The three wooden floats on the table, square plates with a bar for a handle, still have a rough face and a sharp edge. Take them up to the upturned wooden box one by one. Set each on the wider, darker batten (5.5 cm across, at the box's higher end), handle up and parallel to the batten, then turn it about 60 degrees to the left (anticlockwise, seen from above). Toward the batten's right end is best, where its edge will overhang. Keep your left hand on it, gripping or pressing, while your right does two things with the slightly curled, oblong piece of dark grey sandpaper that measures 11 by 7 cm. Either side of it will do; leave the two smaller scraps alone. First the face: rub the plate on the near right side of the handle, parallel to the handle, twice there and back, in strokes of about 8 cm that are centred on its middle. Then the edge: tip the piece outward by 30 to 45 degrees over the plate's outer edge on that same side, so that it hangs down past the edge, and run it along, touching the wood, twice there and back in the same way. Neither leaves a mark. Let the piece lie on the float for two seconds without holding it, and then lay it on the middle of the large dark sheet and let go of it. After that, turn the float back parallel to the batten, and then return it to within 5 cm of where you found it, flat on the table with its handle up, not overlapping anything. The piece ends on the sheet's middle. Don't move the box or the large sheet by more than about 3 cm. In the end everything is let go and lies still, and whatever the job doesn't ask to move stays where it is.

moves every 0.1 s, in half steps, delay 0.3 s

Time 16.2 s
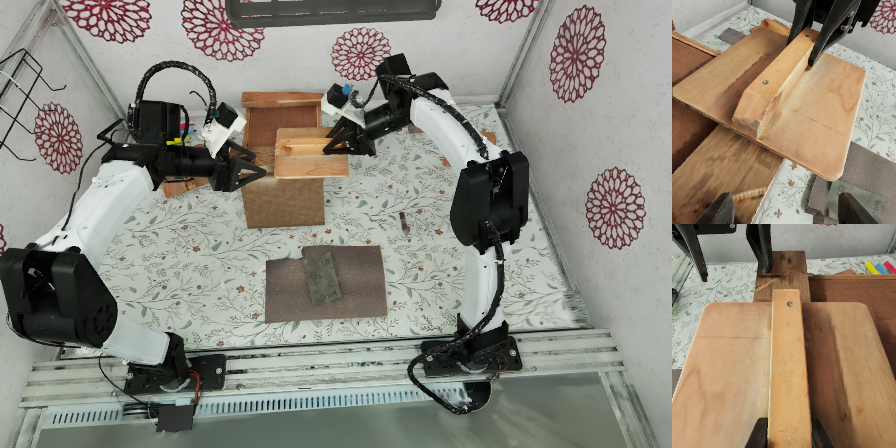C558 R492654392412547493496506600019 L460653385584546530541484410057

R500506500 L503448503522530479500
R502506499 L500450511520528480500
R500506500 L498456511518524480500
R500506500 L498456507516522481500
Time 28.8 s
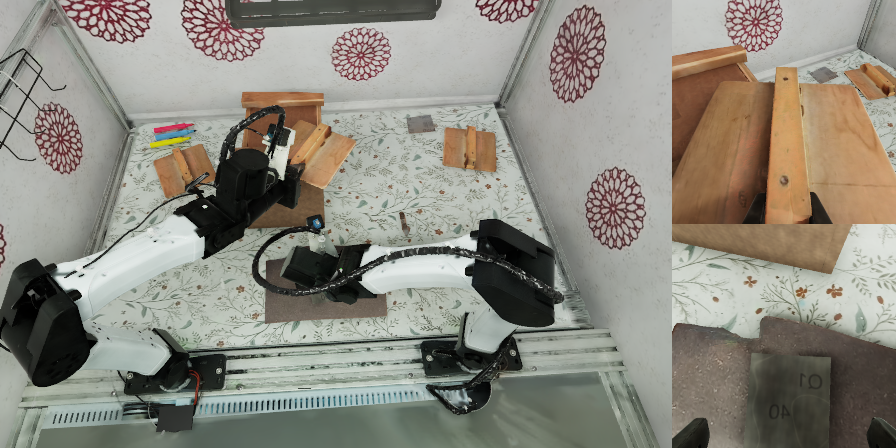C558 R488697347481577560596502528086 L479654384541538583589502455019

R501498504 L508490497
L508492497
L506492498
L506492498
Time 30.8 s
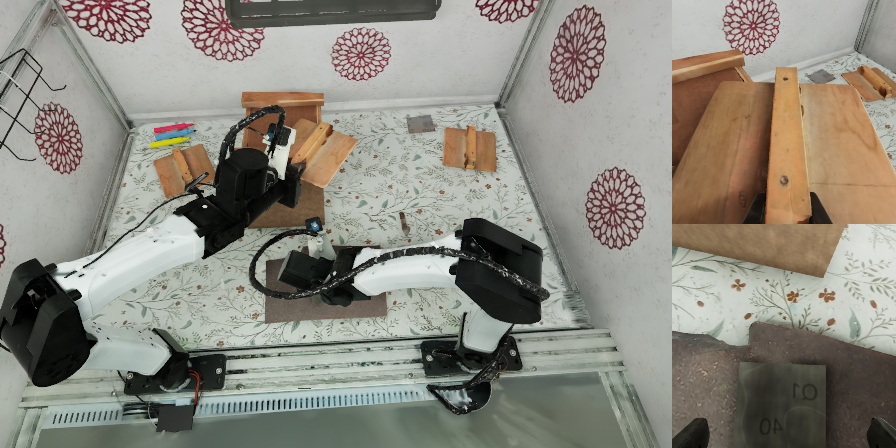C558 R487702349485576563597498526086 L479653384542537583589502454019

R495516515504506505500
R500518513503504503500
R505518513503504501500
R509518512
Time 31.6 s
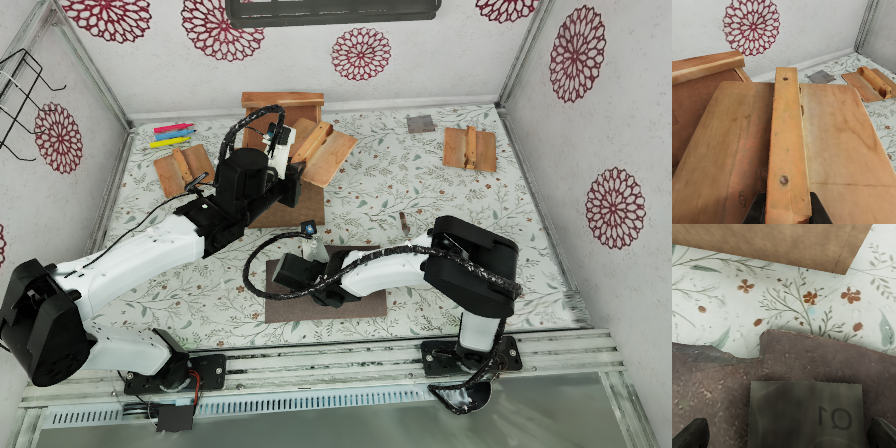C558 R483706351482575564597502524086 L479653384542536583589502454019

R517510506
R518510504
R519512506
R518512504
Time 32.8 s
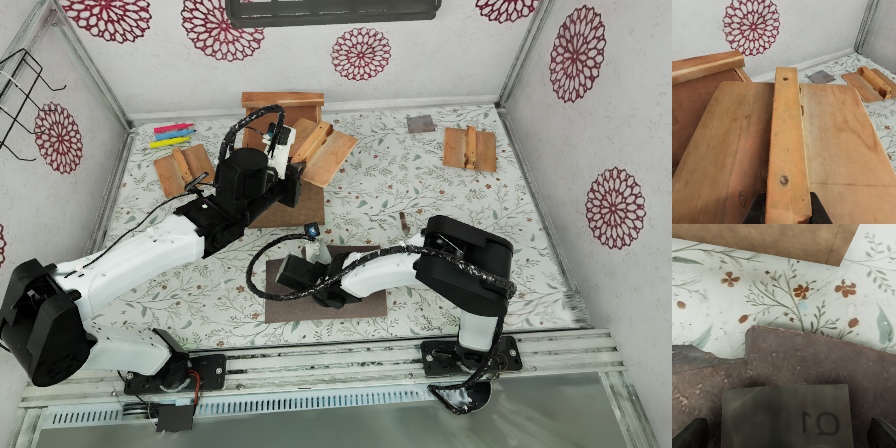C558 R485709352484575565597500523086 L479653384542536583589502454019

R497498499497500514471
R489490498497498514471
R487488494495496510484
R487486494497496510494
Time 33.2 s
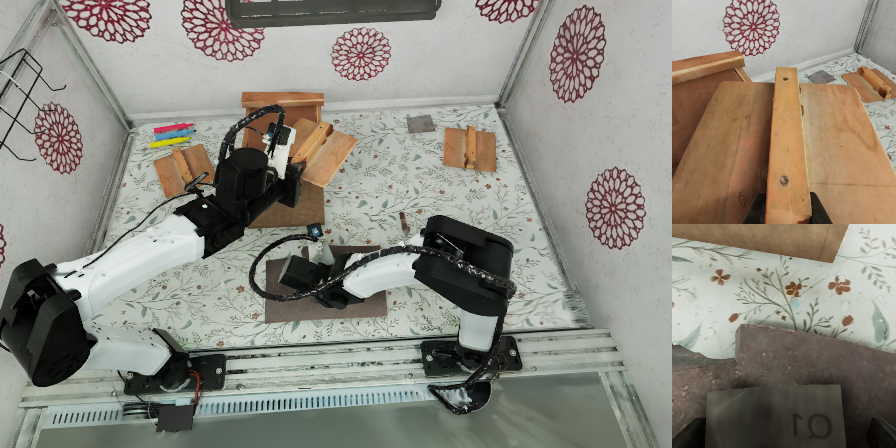C558 R487711353484574565598502522073 L479653384542536583589502454019

R487486494496496508494
R487486494496496508494
R497462491498500501504
R507438489499504492500
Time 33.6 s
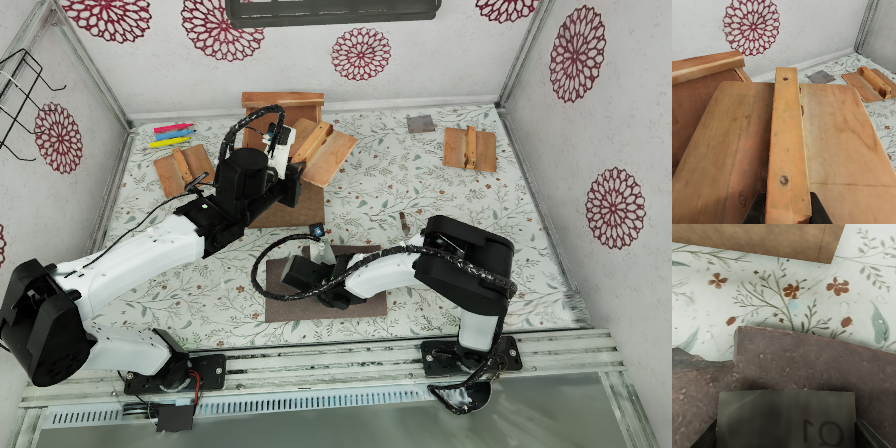C558 R486711353483574565598503522063 L479653384542536583589502454019

R524424489499508492500
R538420488500510494500
R559428487499512492500
R567436490498514490500
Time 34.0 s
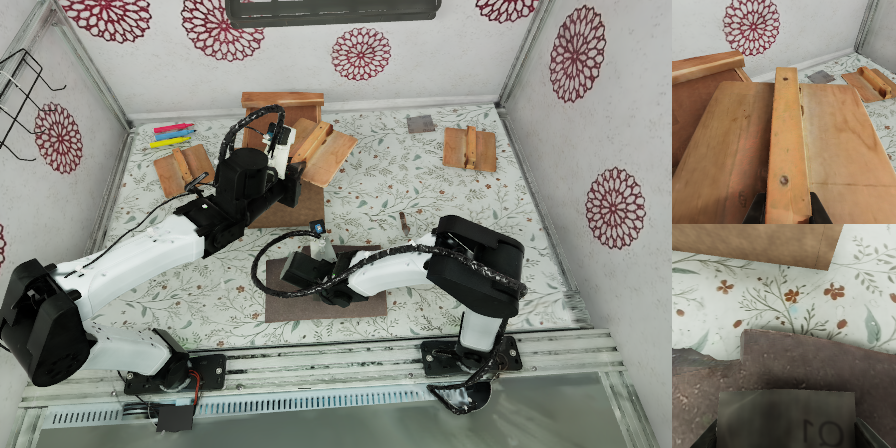C558 R486704352483574564598505520063 L479653384542536583589502454019

R570438500498514490500
R569436507499514492500
R568432516500514494500
R562430518498514494500
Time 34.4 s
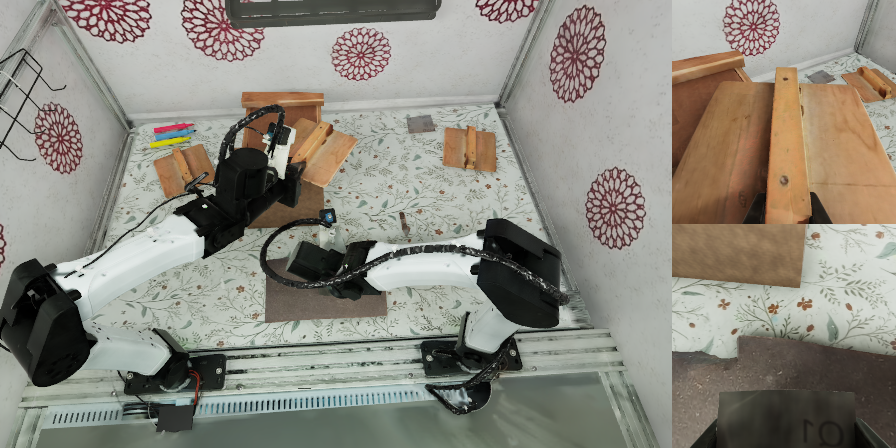C558 R494693350485575564599506516063 L479652384542536583589502454019

R556430520498512494500
R553432521495512493500
R548434525495510493500
R542434527493508494500
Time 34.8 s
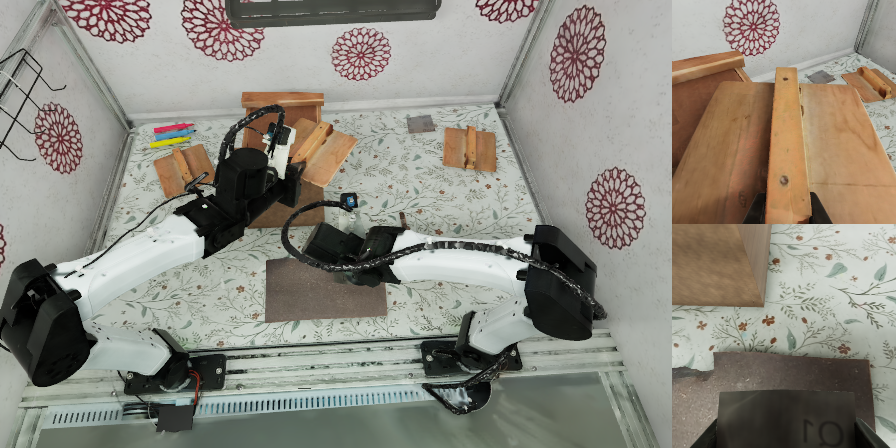C558 R503682354489575566599508507063 L479652384542536583589502454019

R537434531493508494500
R533434532493506492500
R526434535493506492500
R519438535491506493500
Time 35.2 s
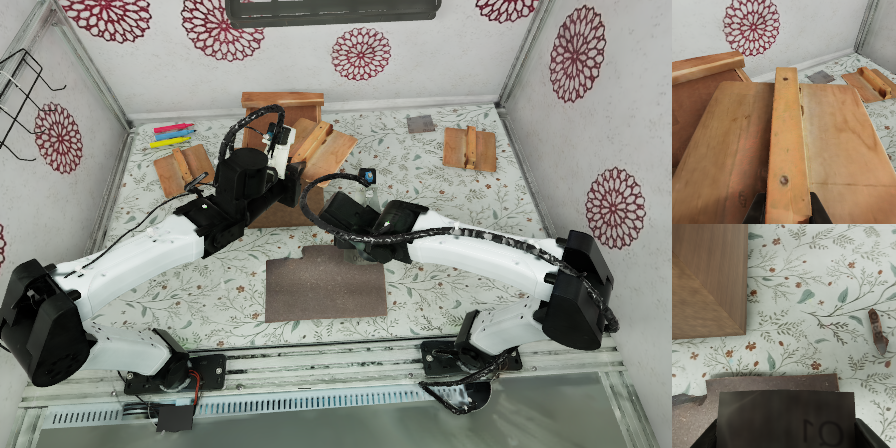C558 R510671360494575566599510498063 L479652384542536583589502454019

R512446538490506491500
R507452542488506492500
R500454545488506492500
R493454545488506492500
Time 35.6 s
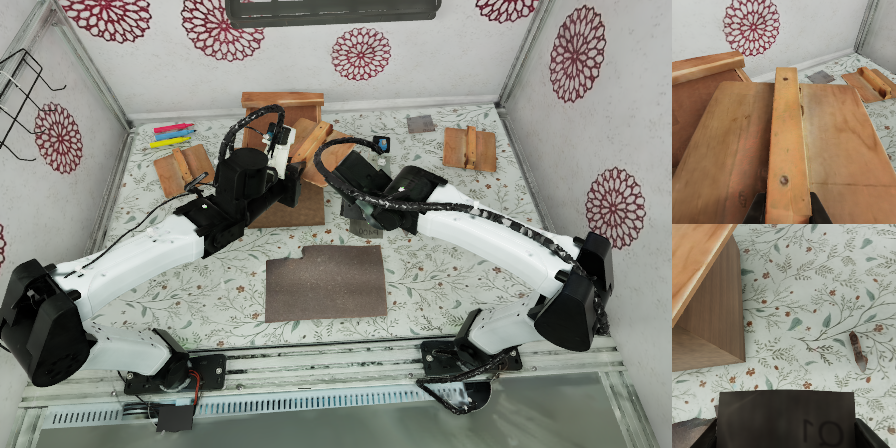C558 R513658368496575566599513490063 L479652384542536583589502454019

R481460546489508493500
R474466544487508494500
R465480538487508494500
R464492530487510494500
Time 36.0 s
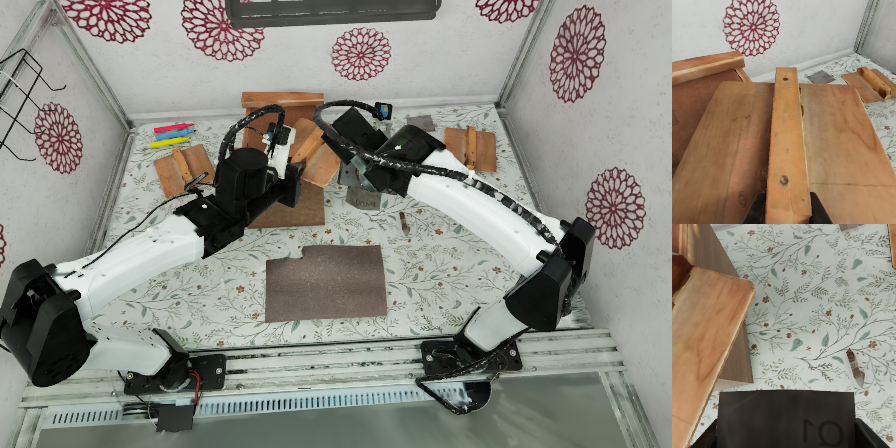C558 R511648377499576565598514484063 L479652384542536583589502454019

R469502520487510494500
R483508506489508493500
R485512501491506493500
R487514499493506492500
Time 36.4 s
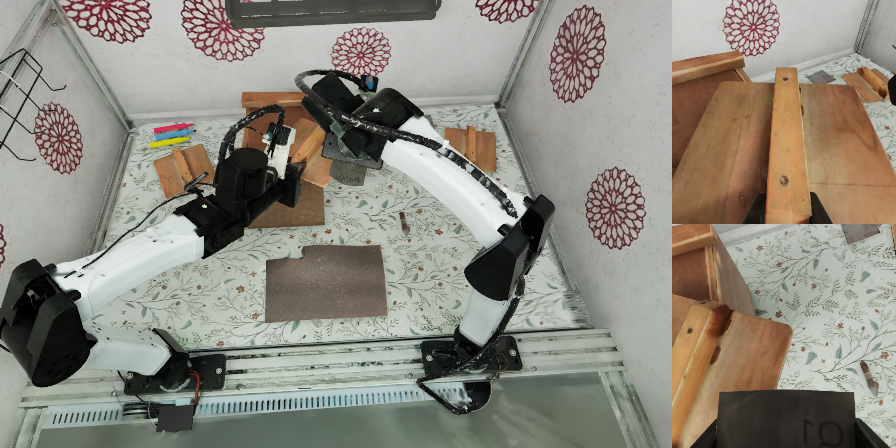C558 R505643385502577563597515479063 L479652384542536583589502454019

R479512501493504494500
R477516500493504494500
R480516499495504493500
R481514501495504493500
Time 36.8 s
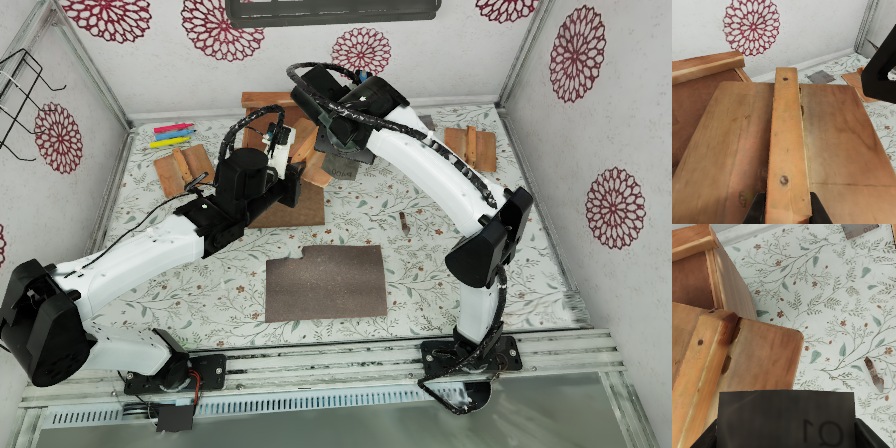C558 R502643386503579561596515476063 L479652384542536583589502454019

R483512500497504492500
R484510502497504492500
R491512499497502492500
R497510497497502492500
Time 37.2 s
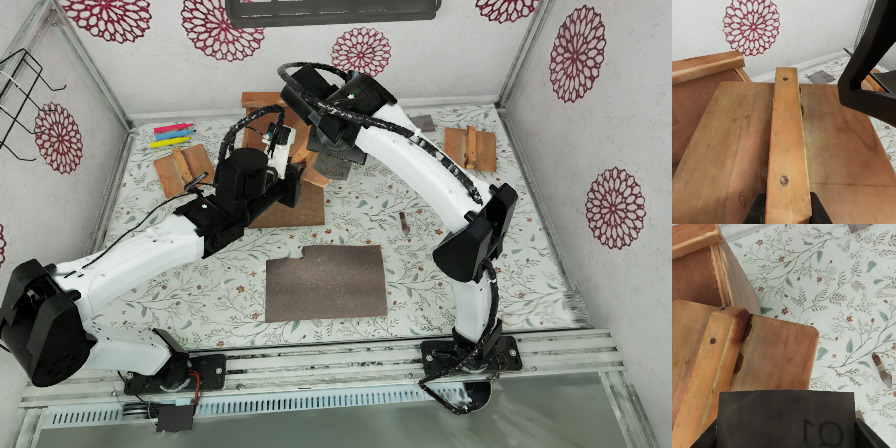C558 R499644387504580560595515474063 L479652384542536583589502454019

R500510496498502490500
R499510498498502490500
R499510498499500492500
R497510499499500492500
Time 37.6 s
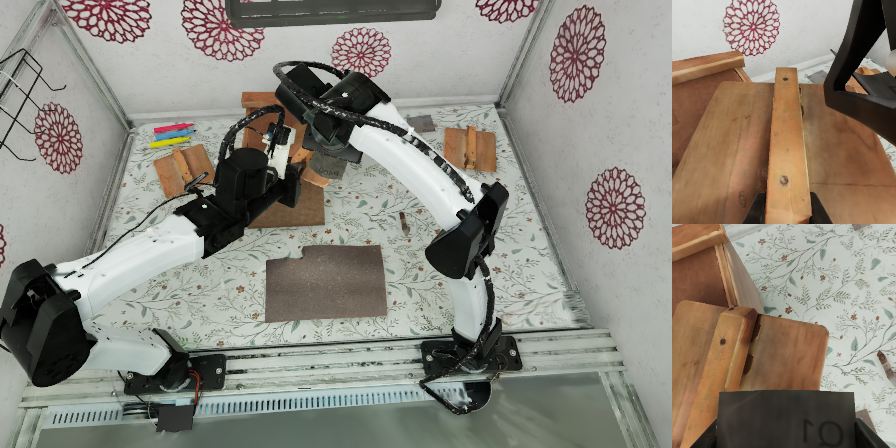C558 R498644387504580560595515473063 L479652384542536583589502454019

R499510498499500492500
R500508500500500494500
R501504502
hold
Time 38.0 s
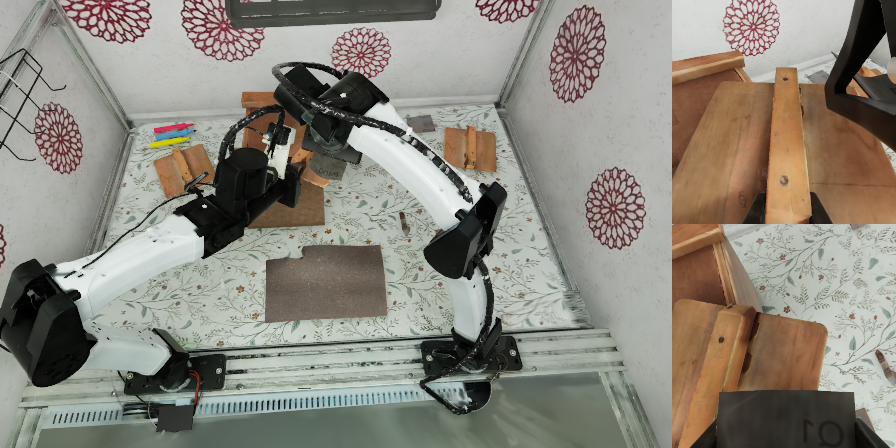C558 R498645387506580559595513473063 L479652384542536583589502454019

R503496501
hold
hold
R508508510496506500500 L497522499495500504490
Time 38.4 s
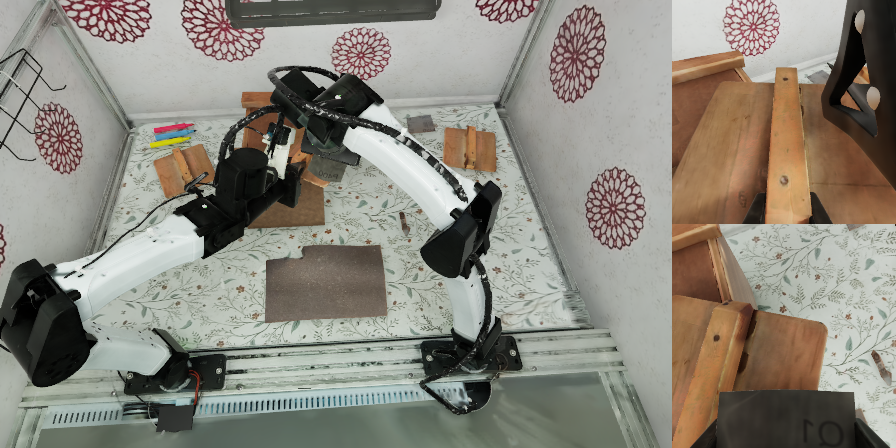C558 R498646387507580559596511473063 L479652384542536583589502454019

R513516519494512500500 L496540495490500508490
R515522522491516499500 L495552493486500509490
R517528522491516499500 L495558493485500512490
R516530515491512499500 L496554495488500509490
R514528508493508498500 L496552495489500510490
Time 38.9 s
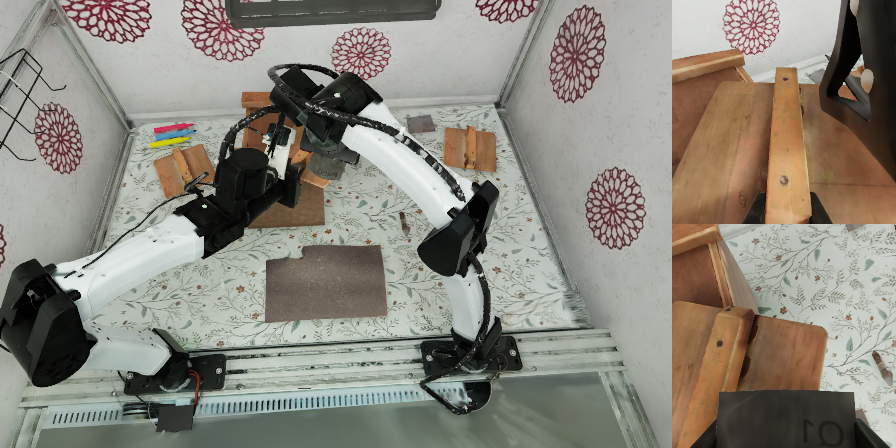C558 R498646389509581559595511470063 L479653383542538583589502454019

R511526507494506500500 L496552495489500510490
R508532505494506500500 L496552495489500510490
R507530508494506502500 L494552496488500509490
R503526509497506503500 L494552496489500510490
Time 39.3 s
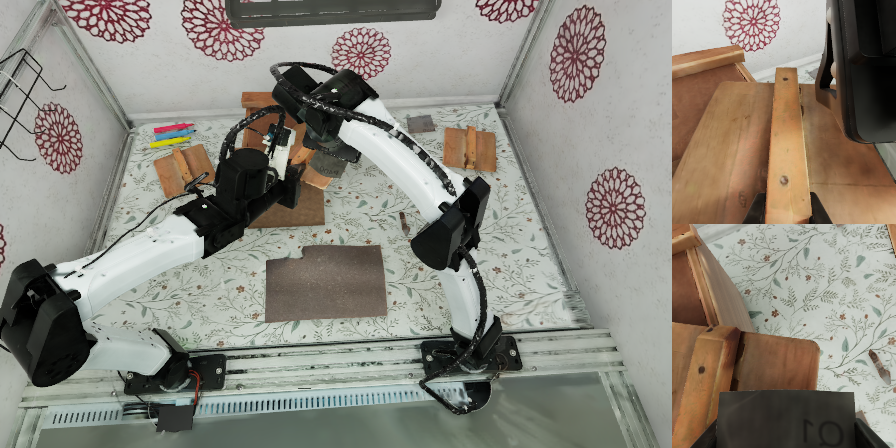C558 R500649391513582556593509465063 L479654383542538582589502454019

R502520510498506505500 L496550495489500510490
R501516508498504505500 L496550495489500510490
R502512506 L494548496489500510490
R501510504 L494548496489500510490
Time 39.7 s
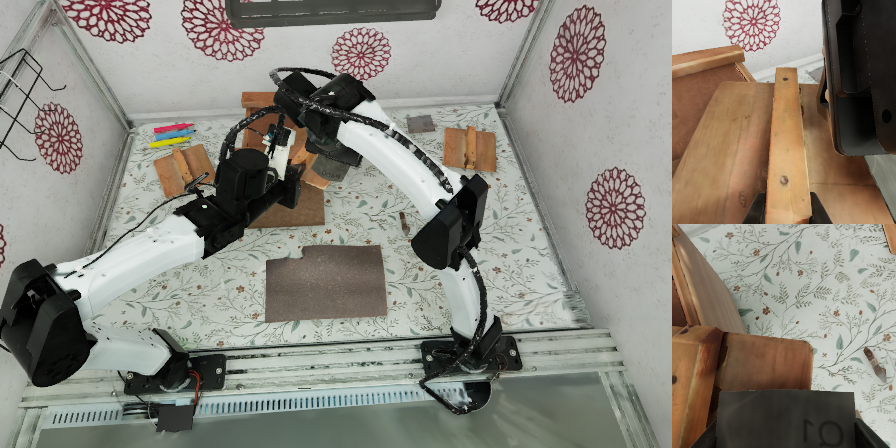C558 R501653391515583554592507463063 L479654383542538583589501454019

R501510504 L495546493487502511490
R499508503 L495546493487500511490
R500508504 L495546493487500511490
R501506502 L495544493487500511490
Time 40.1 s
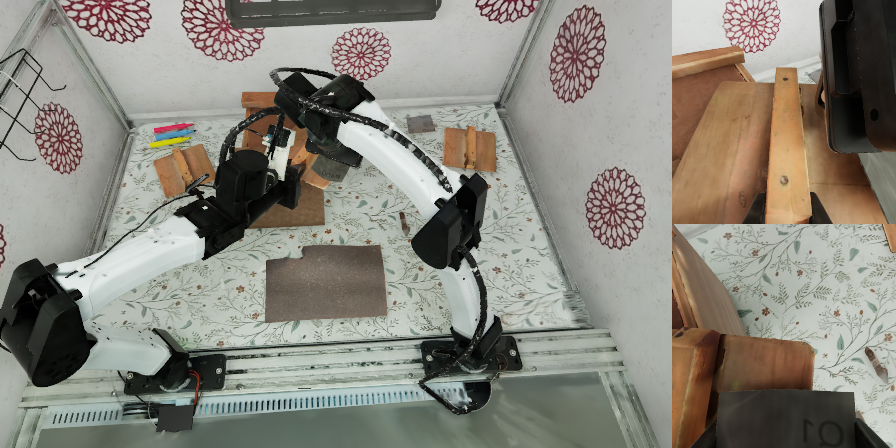C558 R501653392515583554592508462063 L479654383542537583589501454019

R498504501 L493544494487500511490
R497502497 L493546494487500511490
R497498497 L493546494487500511490
R499496498 L493544494487500511490
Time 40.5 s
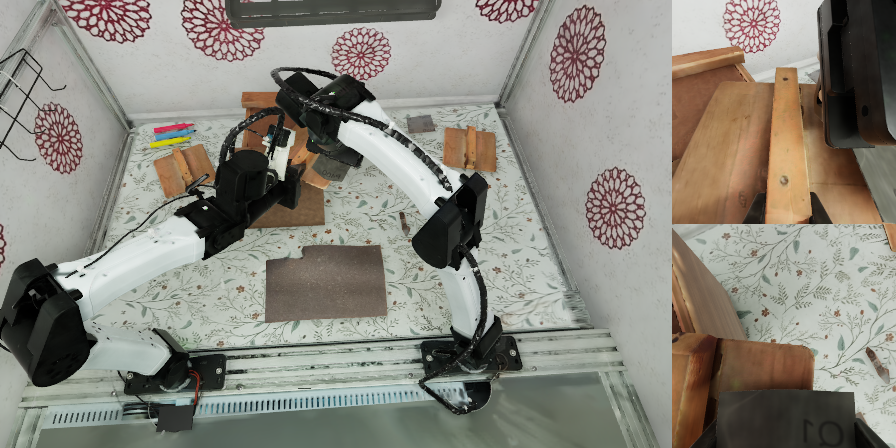C558 R501654393515583553592508461063 L479654383542537583589501454019

R499498498 L493546494487500511490
L495546493487500511490
L495546493487500511490
R501496497 L495544493487500511490
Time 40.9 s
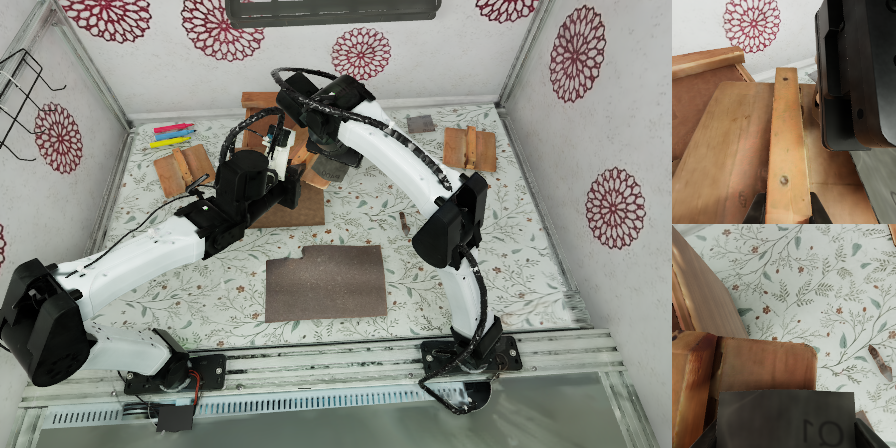C558 R501655392514584553592509461063 L479654383542537583589501454019

R501496497 L493546494487500511490
R501496497 L493546494487500511490
R500494500 L493546494487500511490
R500492500 L493546494487500511490
R500492500 L493544494487500511490
R500492500 L493546494487500511490
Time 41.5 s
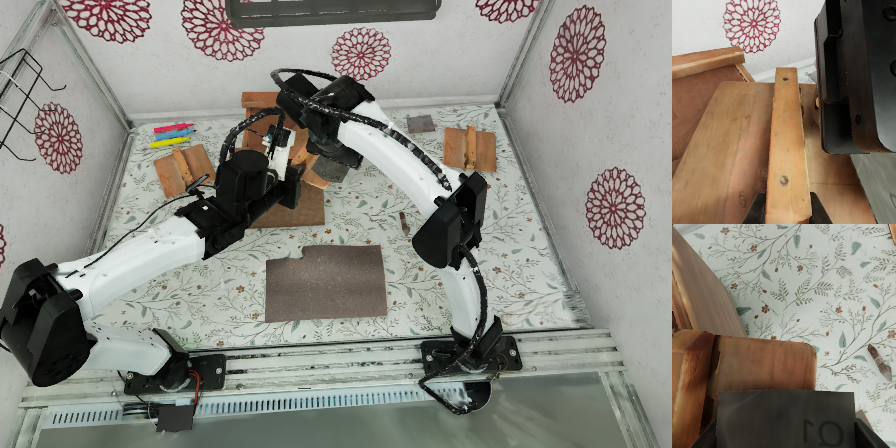C558 R501655392515584553592508461063 L479654383542537583589501454019

R500492500 L495546493487500511490
R500492500 L495544493487500511490
R500492500 L493544494487500511490
R500494500 L493544494487500511490
R502496499 L493544494487500511490
L495544493487500511490
L495546493487500511490
L493544494487500511490
L493546494487500511490
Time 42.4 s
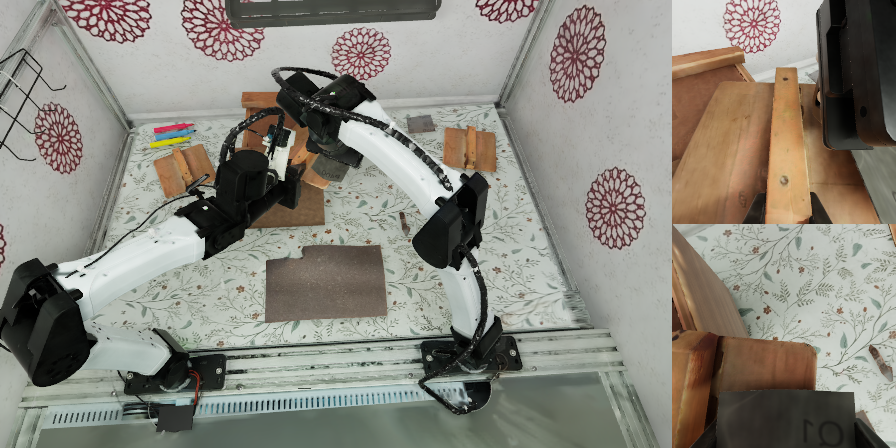C558 R501654392514583553592509461063 L479654384542537583589501454019

L493546494487500511490
R502502499499500498514 L495546493487500511490
R502502499499500498512 L493546494487500511490
R500502500499500498508 L493544494487500511490
L493544494487500511490
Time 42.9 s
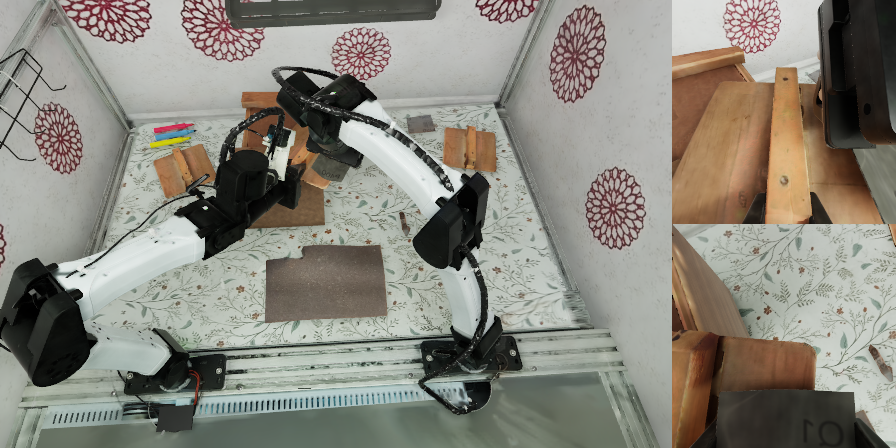C558 R501654392514583553592509461067 L479654384542537583589501454019

L495546493487500511490
L495544493487500511490
L493544494487500511490
L493544494487500511490
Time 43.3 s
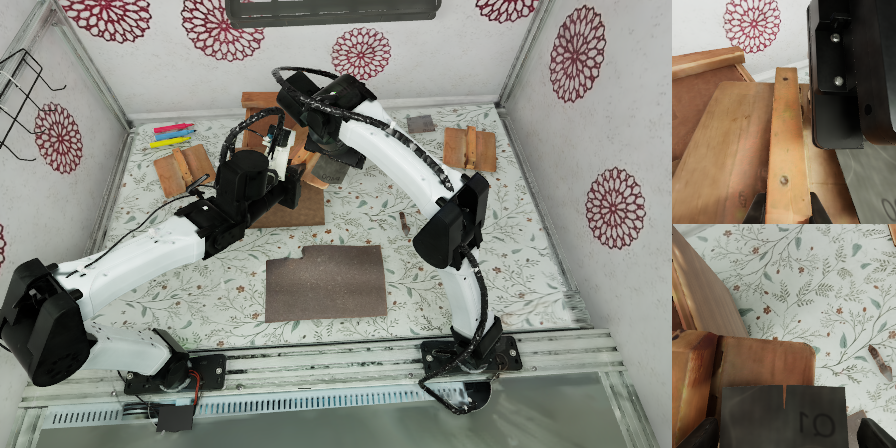C558 R501654392514584553592509461075 L479654384542537583589501454019

R501504502 L493544494487500511490
R501506502 L495546493487500511490
R501506502 L493546494487500511490
R501506502 L493546494487500511490
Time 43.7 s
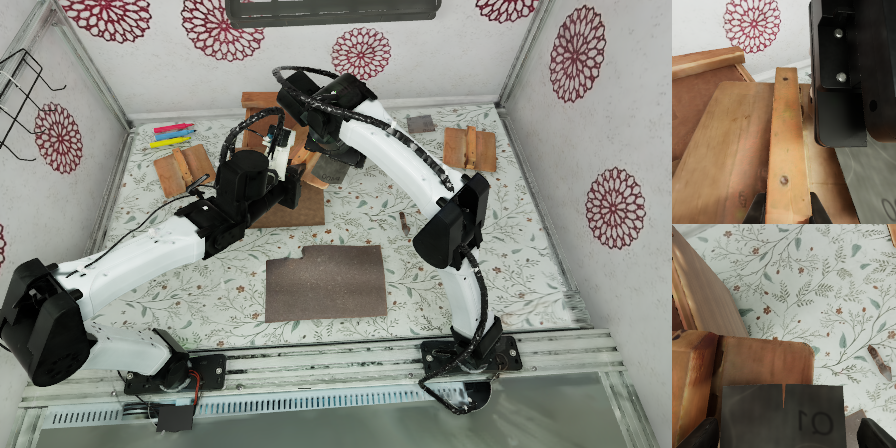C558 R501654392514584553592509461075 L479654384542537583589501454019

R501506502 L493546494487500511490
R500506500 L495544493487502511490
R498506501 L495544493487502511490
R500506500 L495546493487502511490
R501506502 L497544491487502511490
R501506502 L497546491487502511490
L495544493487502511490
L495544493487502511490
L495544493487502511490
L495544491487502511490
L497546491487502511490
L497546491487502511490
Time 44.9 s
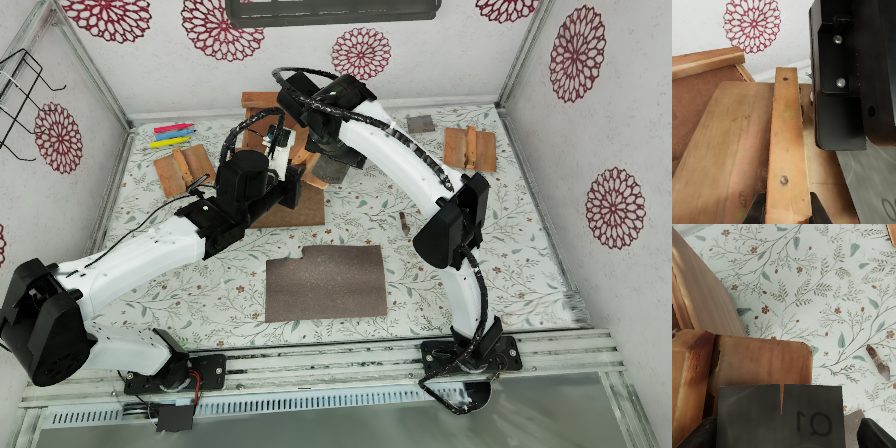C558 R501654392515583553592509461075 L479654384542537583589501454019

R498504501 L495544493487502511490
R498504501500500500482 L495544493487502511490
R500504500500500500482 L495546491487502511490
R500500500500500500490 L495544491487502511490
R500500500500500500493 L497544491487502511490
R500500500500500500493 L497544491487502511490
R500500500500500500493 L495544491487502511490
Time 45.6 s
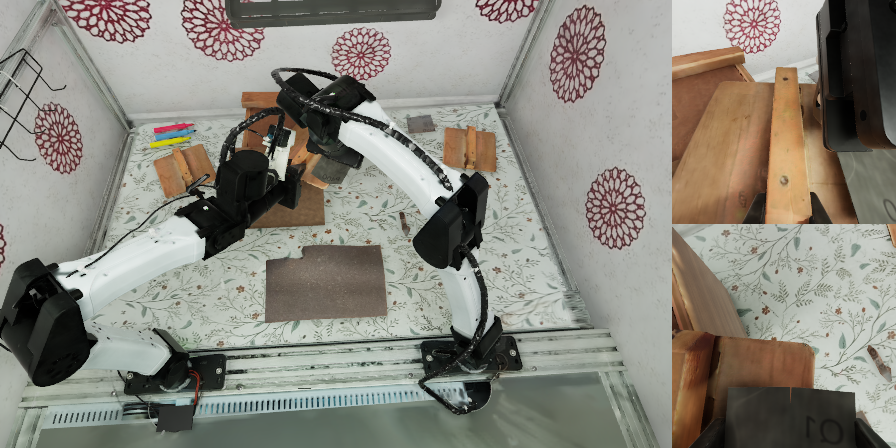C558 R501655392515583553592509461064 L479654384542537583589501454019

L495544493487502511490
L495544491487502511490
L497546491487502511490
L497546491487502511490
L495544491487502511490
L495544493487502511490
L495544491487502511490
L495544491487502511490
R493490488501492504490 L495544491487502511490
R485480476503486508490 L497544491487502511490
R479480465503480509490 L497546491487502511490
R476480458503476509504 L495544491487502511490
R473478457504476511500 L495544493487500511490
R476480469502480512490 L495544491487502511490
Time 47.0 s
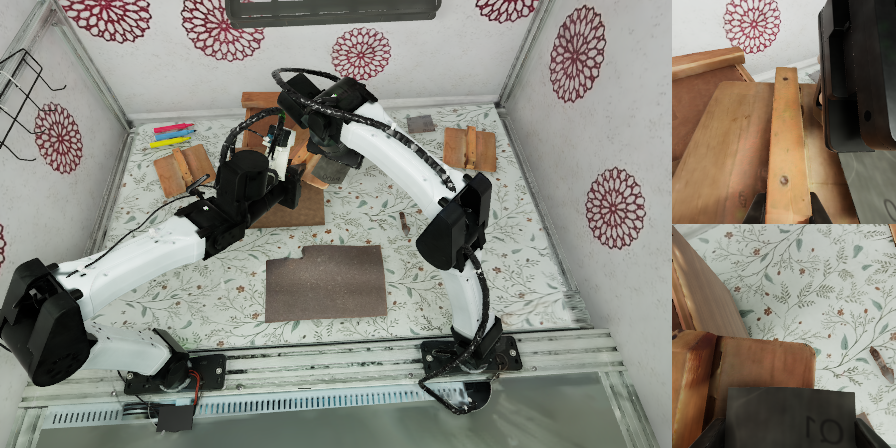C558 R501654391513583555592510463064 L479654384542537583589501454019

R478486480502486512490 L495544491487502511490
R481492488502488512504 L495544493487500511490
R484498487502490510500 L495544491487502511490
R484502485499490509490 L495544491487502511490
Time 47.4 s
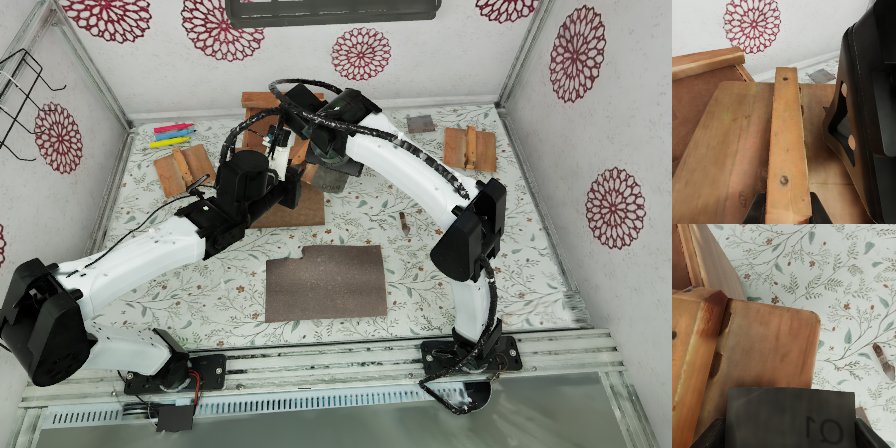C558 R499654387508582557595511471064 L479654384542537583589501454019

R481508484498488507490 L493544494487500511490
R482512481496490506504 L495544491487502511490
R482512481496490506500 L495544491487502511490
R482512481493490505490 L495544491487502511490
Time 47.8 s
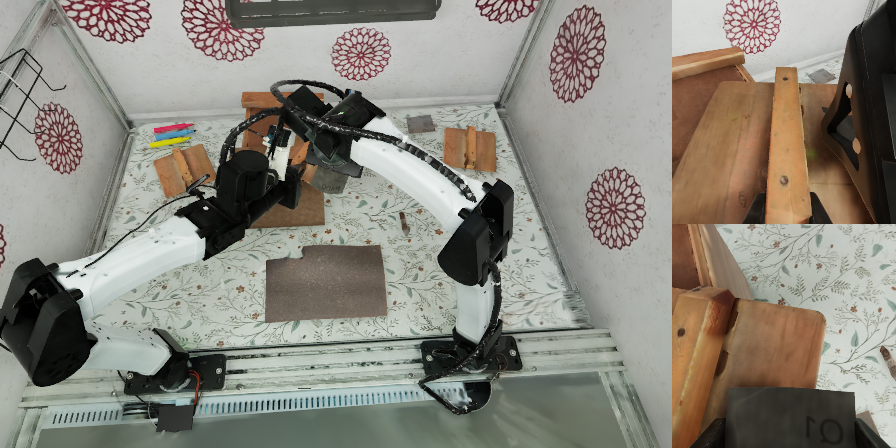C558 R499654387505581559595515472064 L479654384542537583589501454019

R482510481492490503490 L495544491487502511490
R482510481492490503504 L495544491487502511490
R482510481492490503500 L495544491487502511490
R484510480492492503490 L495544491487502511490
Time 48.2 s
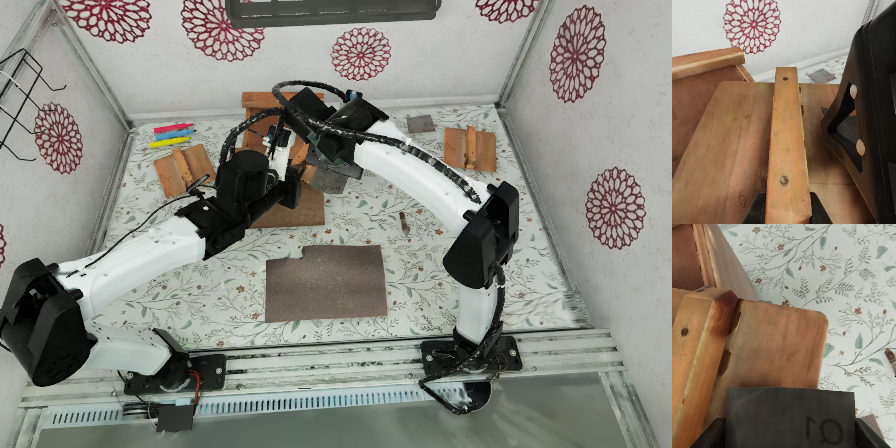C558 R499654387504580560595516473064 L479654384542536583589501454019

R485510482492492503490 L495544491487502511490
R487510483492494503504 L495544491487502511490
R491510486492494501500 L495544491487500511490
R496510489492496501490 L495544491487502511490
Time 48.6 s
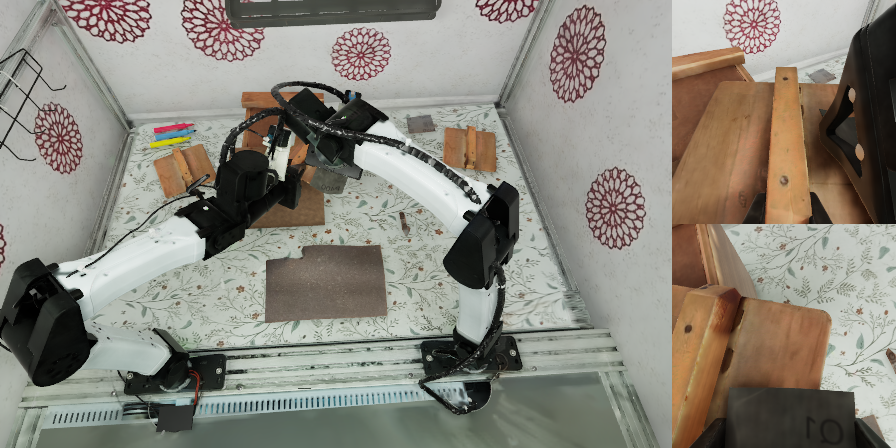C558 R498654386502580560595516475064 L479654384542536583589501454019

R497510491492496501490 L495544491487500511490
R497510491492498501504 L495544493487500511490
R503516503488500496500 L495544491487500511490
R513522517484502491490 L493544494487500511490
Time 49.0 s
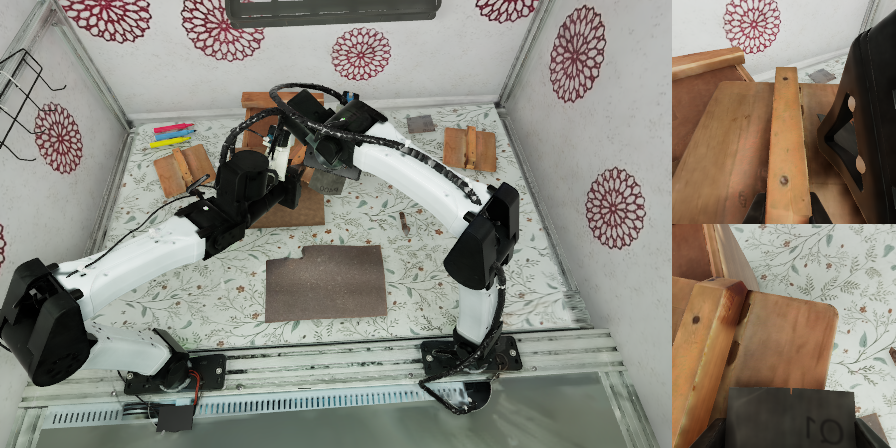C558 R497654386502580560596517475064 L479654384542536583589501454019

R521520528486506490490 L493544494487500511490
R532518539492510490504 L493544494486500509490
R541516547497514491500 L493544494487500511490
R550514554500518487490 L493544494487500511490
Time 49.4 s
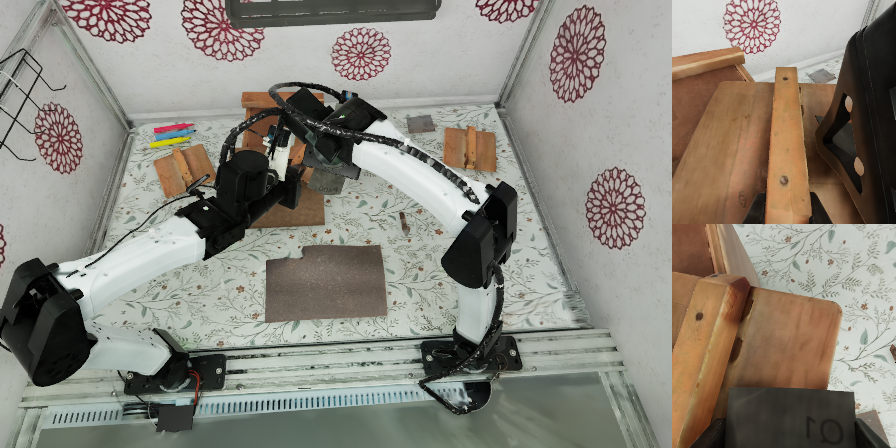C558 R496654386501582558596516476064 L479654384542536583589501454019

R553514557501520487490 L495544493487500511490
R554512555501518487504 L495544491486500509490
R553510551502516489500 L493544492487500511490
R551510552502514489490 L493544494487500511490
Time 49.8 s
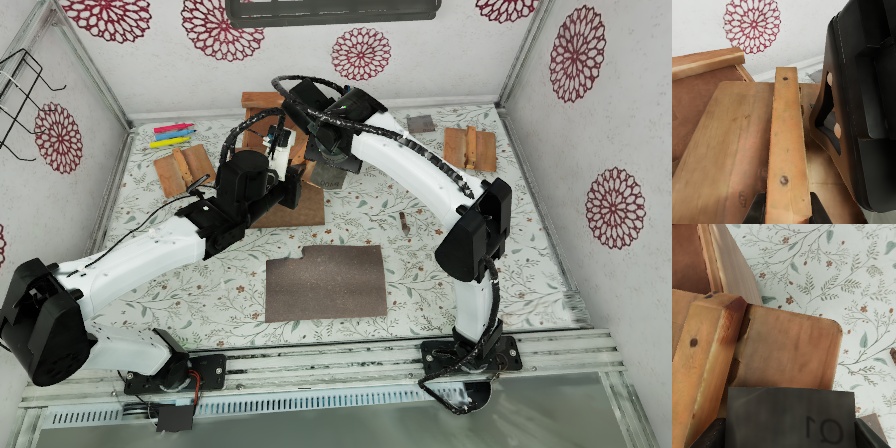C558 R498654391502582557595516473064 L479654384542536583589501454019

R547510553503512490490 L493544494487500511490
R542508557503510490504 L493544494487500511490
R541508559504510492500 L493544492487500511490
R540510562504510492490 L493544492487500511490
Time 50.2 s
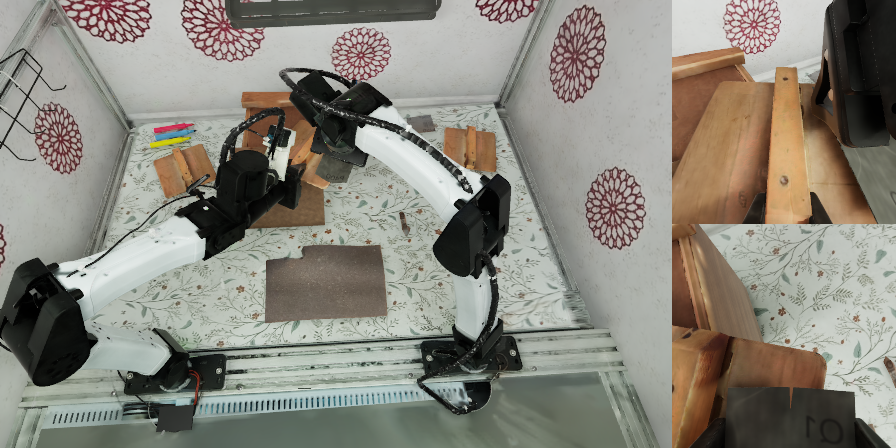C558 R502655394504582557594515471064 L479654384542536583589501454019

R540510558504510492490 L493544492487500511490
R540510558504508492504 L493544492487500511490
R538510556504508492500 L493544492487500511490
R537510554504508492490 L493544492487500511490
